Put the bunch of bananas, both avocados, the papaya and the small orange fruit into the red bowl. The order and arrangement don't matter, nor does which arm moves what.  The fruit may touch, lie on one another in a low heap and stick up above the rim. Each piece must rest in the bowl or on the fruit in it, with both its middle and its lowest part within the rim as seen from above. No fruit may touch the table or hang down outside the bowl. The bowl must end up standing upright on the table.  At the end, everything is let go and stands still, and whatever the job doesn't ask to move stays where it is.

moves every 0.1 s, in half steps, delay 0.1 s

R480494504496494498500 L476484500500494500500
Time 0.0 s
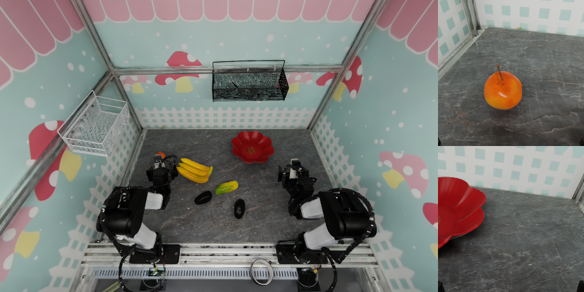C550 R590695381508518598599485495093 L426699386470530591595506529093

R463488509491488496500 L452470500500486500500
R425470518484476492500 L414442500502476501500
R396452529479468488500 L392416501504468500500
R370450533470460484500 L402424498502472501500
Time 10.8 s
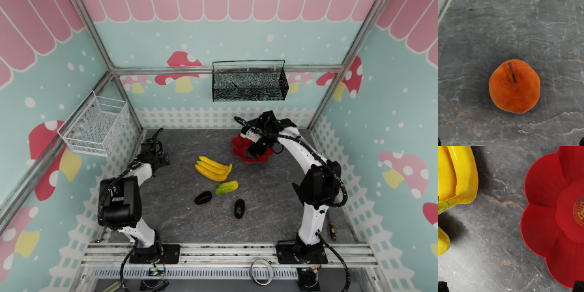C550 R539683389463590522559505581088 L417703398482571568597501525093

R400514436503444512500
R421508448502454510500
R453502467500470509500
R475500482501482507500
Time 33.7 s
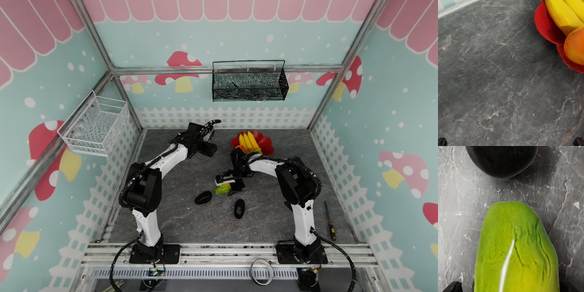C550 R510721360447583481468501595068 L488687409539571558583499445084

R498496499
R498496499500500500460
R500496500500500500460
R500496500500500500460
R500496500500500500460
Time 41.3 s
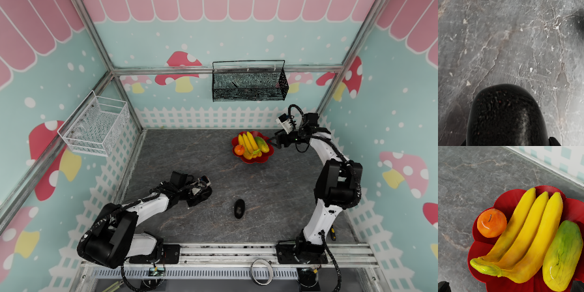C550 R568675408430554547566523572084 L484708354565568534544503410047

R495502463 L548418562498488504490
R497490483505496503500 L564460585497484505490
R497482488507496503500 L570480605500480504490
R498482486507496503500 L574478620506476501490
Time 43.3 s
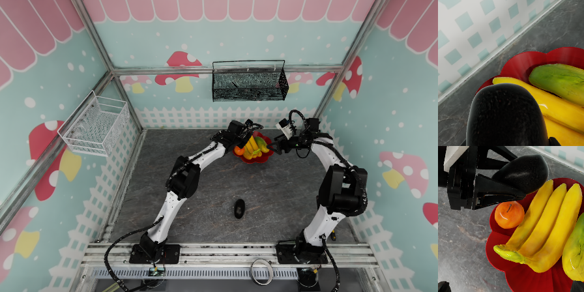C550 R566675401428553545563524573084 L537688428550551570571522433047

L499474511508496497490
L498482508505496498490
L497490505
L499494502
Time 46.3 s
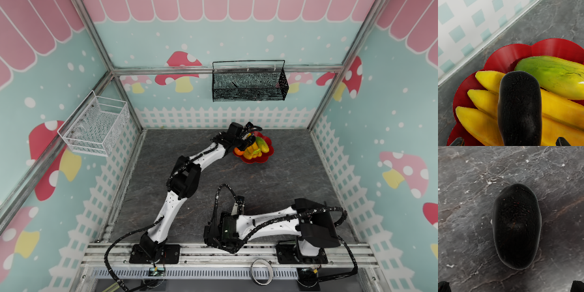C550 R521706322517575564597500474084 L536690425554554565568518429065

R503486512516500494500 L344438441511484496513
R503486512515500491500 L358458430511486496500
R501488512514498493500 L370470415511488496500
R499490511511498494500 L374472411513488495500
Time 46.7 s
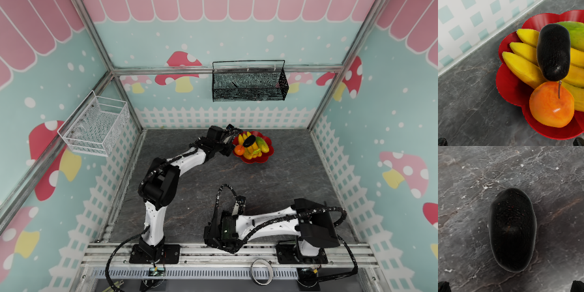C550 R521706323519573565596500472084 L511687414547554569574518435084

R501494507508498497500 L382478412513488495500
R500496504 L391484416513488495500
L413486435513490495500
L431488448512492497500
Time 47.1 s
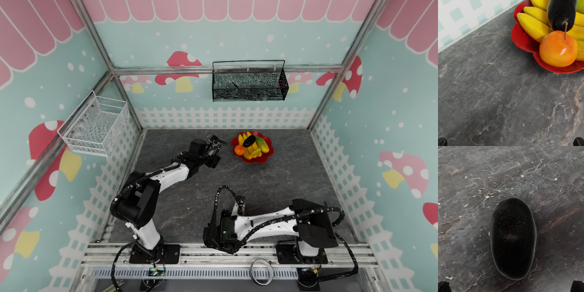C550 R522704324520570569596499473084 L493688398544553573578518440084

L459484474510496498500
L475482488509496500500
L484482497507498499500
L485486495
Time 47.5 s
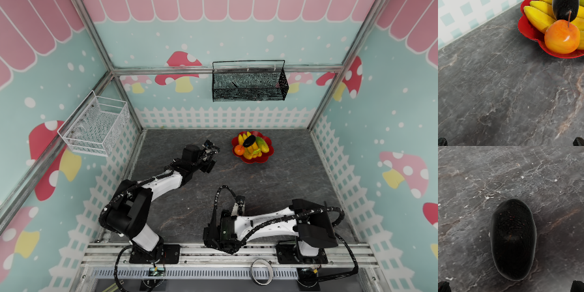C550 R522704324520570569596499473084 L488688394543550575579519442084

L485488495
L485490493
L486490496
L493494497
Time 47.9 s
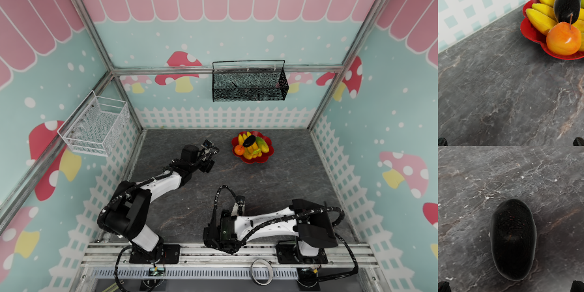C550 R522704324520570569596499473084 L487687394543549576580519443084

L496500498
hold
hold
hold
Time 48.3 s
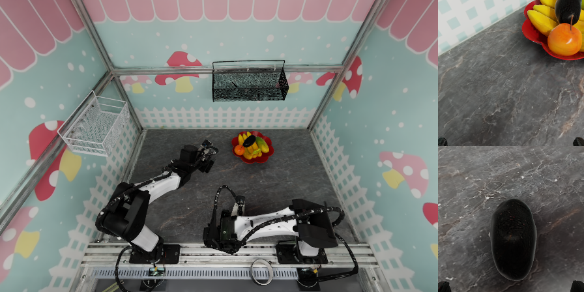C550 R521704324520570569596499473084 L486686393543549576580520443084

hold
R503514512490504502500
R508528526480508504500
R512548541472510507500
R519564550468512507500
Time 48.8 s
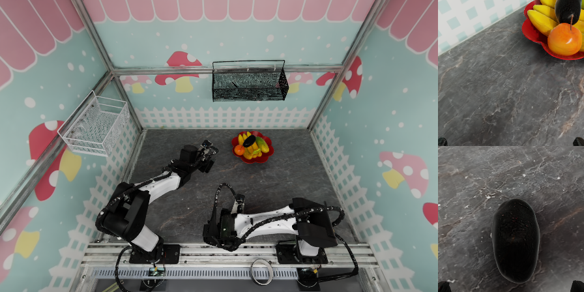C550 R521706326520572566596500470084 L486686393543549576580520443084

R519572544472506507500
R513572535478500505500
R506566525485496504500
R502558519490494502500
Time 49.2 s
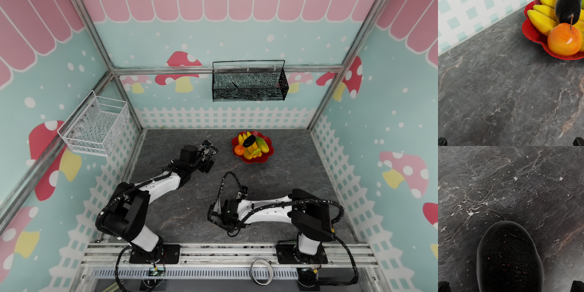C550 R525714335523579556593499463084 L486686393543549576580520443084

R501540512492494503500
R500524504495496502500
R502516501
R505514498
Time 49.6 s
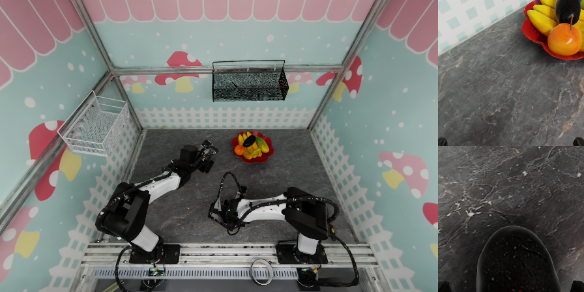C550 R524719337521581555594499466084 L486686393543549576580520443084

R508512497
R511512496496500500492
R511510496496500500492
R507506499
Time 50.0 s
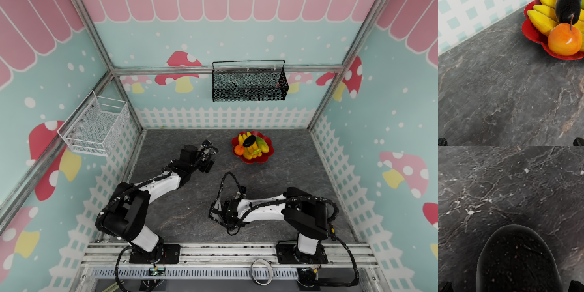C550 R525720336521581555594499466079 L486686393543549576580520443084

hold
hold
hold
R500496500500500500494
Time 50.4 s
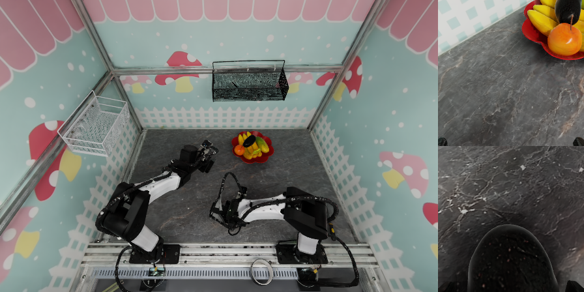C550 R525721336521582554594498466077 L486686393543549576580520443084

R500496500500500500494
hold
hold
hold
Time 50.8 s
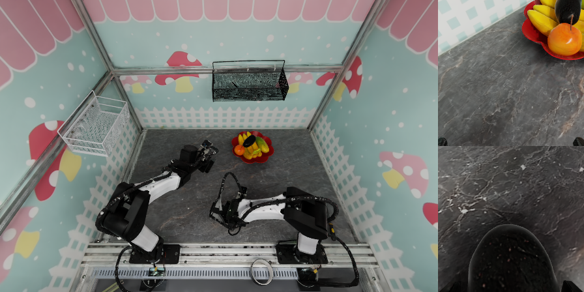C550 R525721336521582554594498466071 L486686393543549576580520443084

hold
R500498500500500500460
R500498500500500500460
R500498500500500500460
R500498500500500500460
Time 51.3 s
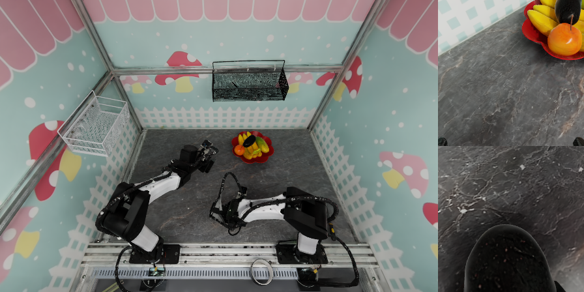C550 R526721336521582553594498466051 L486686393543549576580520443084

R499498502502500501460
R497498501502500501460
R498470499
R496444498
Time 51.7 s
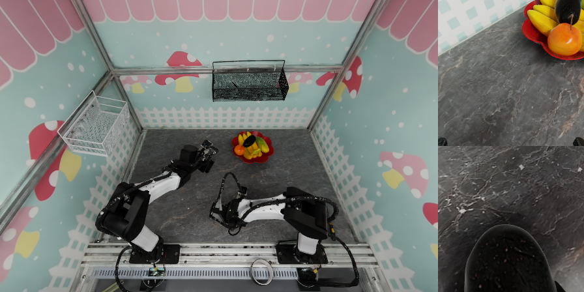C550 R526721336521582553594498466051 L486686393543549576580520443084

R500398509501500503490
R502366521502502505490
R522368557500502509490
R545386589498502508490
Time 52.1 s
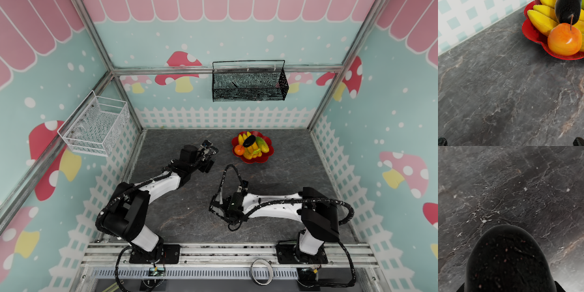C550 R524705339517582555594504466051 L486686393543549576580520443084

R561420616496500509490
R553440628494494513490
R539448635496488518490
R522444643500486524490
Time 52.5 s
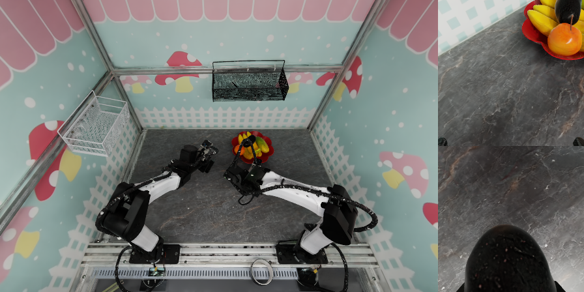C550 R537692357517584551590507458051 L486686393543549576580520443084

R514438650504484529490
R510440655504484529490
R512452655503484528490
R514454656502486529490
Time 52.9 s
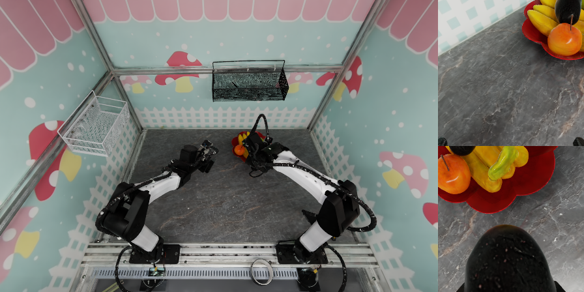C550 R546681380507585552588519457051 L486686393543549576580520443084

R516466655502486529490
R520478657501488531490
R517520640500488529490
R512556627500488529490
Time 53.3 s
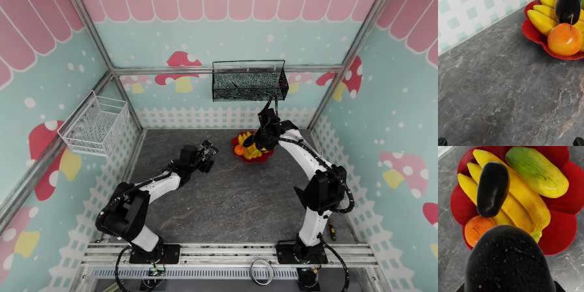C550 R554675405496585553584531456051 L486686393543549576580520443084

R498574590501488522490
R488566574506488520490
R476530553513488515490
R474508541515490511490
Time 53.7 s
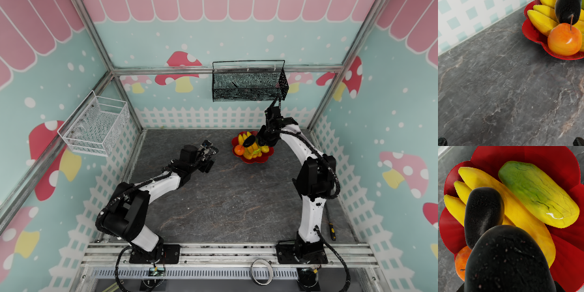C550 R559686416488587548582536455051 L486686393543549576580520443084

R479506532512494508490
R483506527508494506490
R485508524506496505490
R485510524506496505490
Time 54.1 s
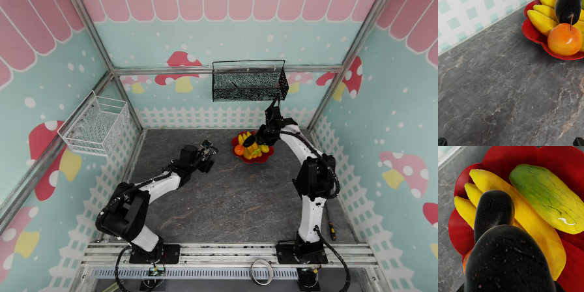C550 R557686418485586550582539458051 L486686393543549576580520443084

R487508523507496503490
R492504518505498503490
R497500512
R498498504
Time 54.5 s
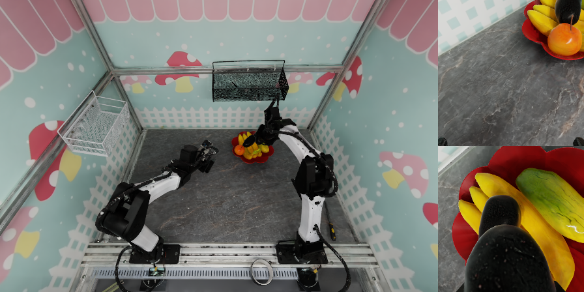C550 R556687420484584551582541459051 L486686393543549576580520443084

hold
hold
hold
hold
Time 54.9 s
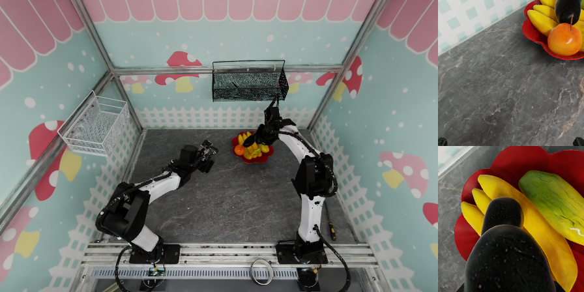C550 R556687421483584552582541460051 L486686393543549576580520443084

R504522506503504503490
R508546512503508508490
R508570517504510511490
R506574520506510511490
R506562525508510510490
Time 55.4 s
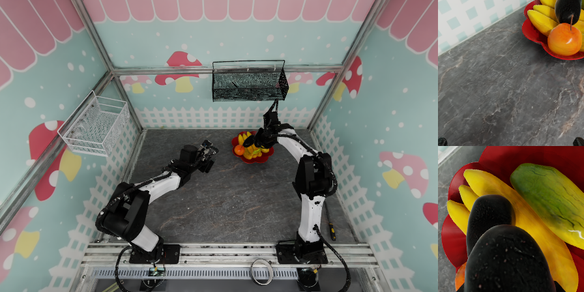C550 R556695421482584552581542459051 L486686393543549576580520443084

R502554523507508508490
R500530520506506507490
R498512514506504507490
R500502509504504506514
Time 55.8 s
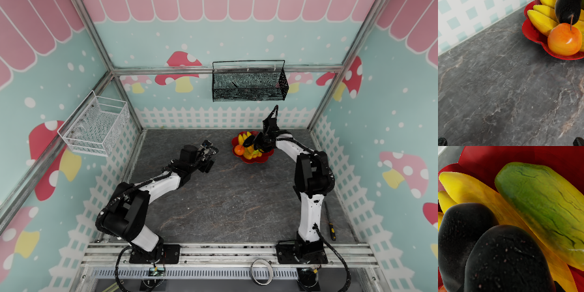C550 R556703423482582554579545458051 L486686393543549576580520443084

R503502503501504503514
R503504499499504502513
R503506499
R503506499
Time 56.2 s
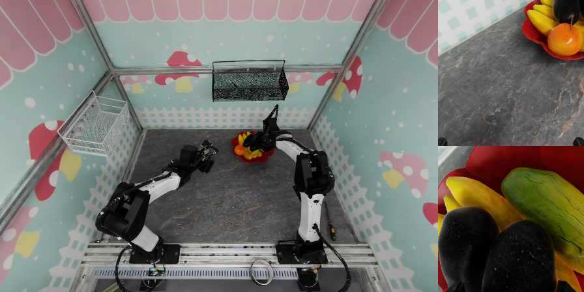C550 R556703424481581555578547459064 L486686393543549576580520443084

R503504497
R505484494
R506462487
R508422477
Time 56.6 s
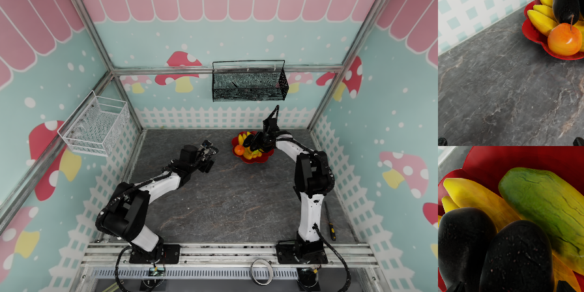C550 R557703424481581555577547458064 L486686393543549576580520443084

R509382471
R510344469
R509322467510500502500
R506350459508500502520
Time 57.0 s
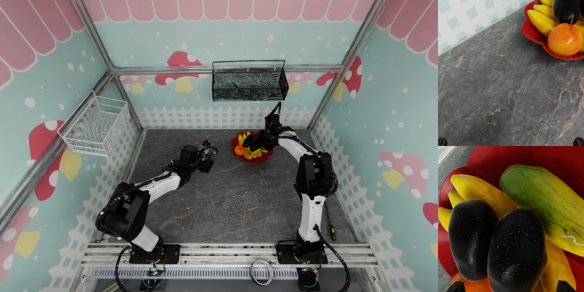C550 R558694421481583553577546456064 L486686393543549576580520443084

R504388453502500501520
R501436459498500499511
R500460471
R499466482
